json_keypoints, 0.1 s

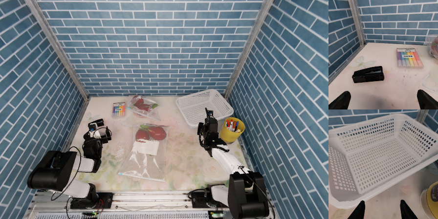R 372 -314 146, 84 -15 -52, -16 -99 2, 48. L 358 333 115, 96 23 -17, 23 -97 -5, 94. Camera -126 -62 889, 64 0 -77, -1 -100 0
{"right": {"points": [271.5, -296.2, 209.1, 377.8, -280.2, 145.8, 366.8, -347.6, 147.1]}, "left": {"points": [242.7, 305.5, 135.2, 370.6, 277.8, 112.5, 344.9, 388.7, 118.2]}}

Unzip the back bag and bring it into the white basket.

{"right": {"points": [276.8, -257.6, 222.5, 384.1, -250.3, 161.3, 374.2, -309.4, 166.5]}}
